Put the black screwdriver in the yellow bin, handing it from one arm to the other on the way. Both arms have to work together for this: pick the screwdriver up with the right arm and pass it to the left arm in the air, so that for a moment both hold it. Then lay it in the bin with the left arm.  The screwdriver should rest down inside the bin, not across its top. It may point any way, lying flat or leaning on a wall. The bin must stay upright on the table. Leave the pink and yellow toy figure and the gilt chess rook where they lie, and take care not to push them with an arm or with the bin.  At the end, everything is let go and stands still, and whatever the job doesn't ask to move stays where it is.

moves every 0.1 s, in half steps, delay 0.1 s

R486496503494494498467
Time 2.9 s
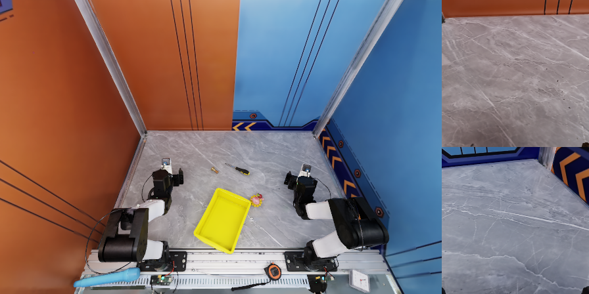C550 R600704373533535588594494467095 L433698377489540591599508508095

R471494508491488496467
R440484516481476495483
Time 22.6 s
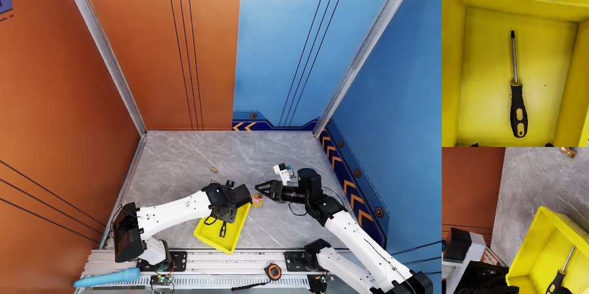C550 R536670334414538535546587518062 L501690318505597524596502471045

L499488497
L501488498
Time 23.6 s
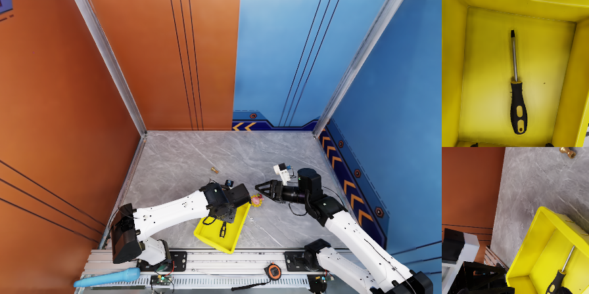C550 R536670334415538535546587518062 L501688317506597525596501471045

hold
hold
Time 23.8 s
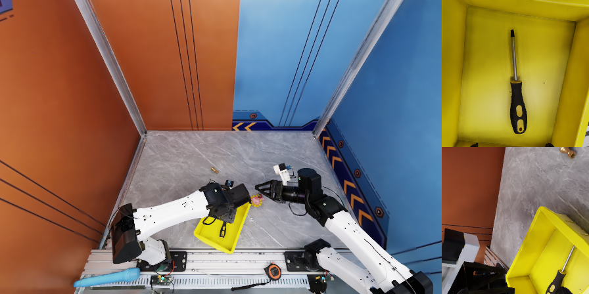C550 R536670334415538535546587518062 L501688317507597524596501471045

hold
hold
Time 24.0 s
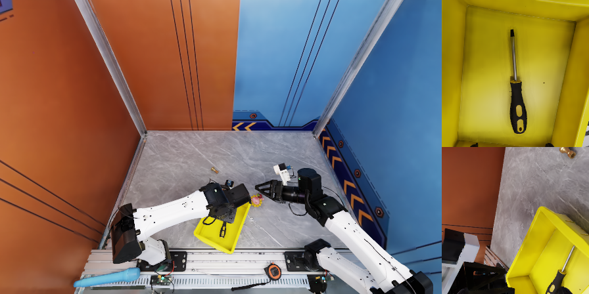C550 R536670334415538535546587518062 L501688317507597524596501471045

hold
hold
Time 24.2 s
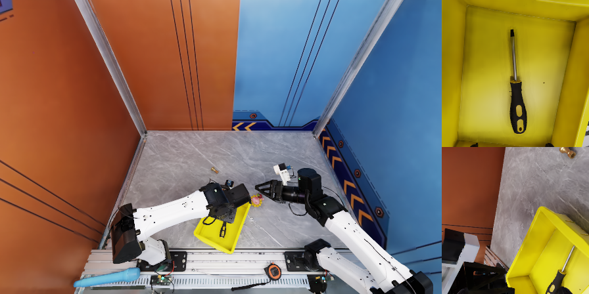C550 R536670334415538535546587518062 L501688317507597524596501471045

hold
hold
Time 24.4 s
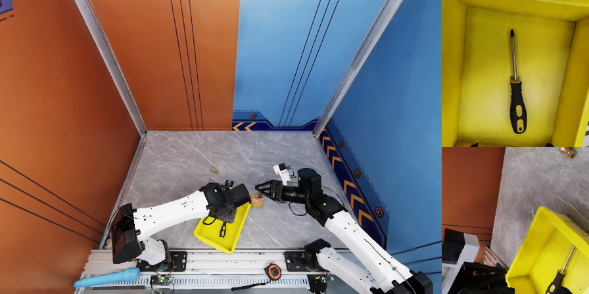C550 R536670334415538535546587518062 L501688317507597524596501471045

hold
hold
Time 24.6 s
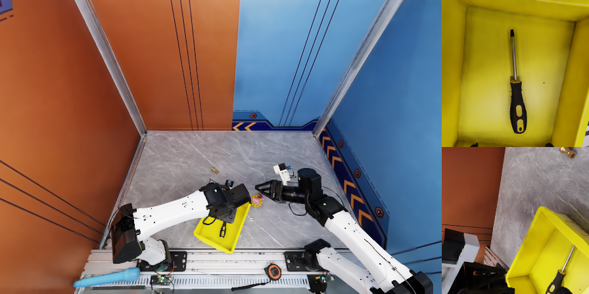C550 R536670334415538535546587518062 L501688317507597524596501471045

done
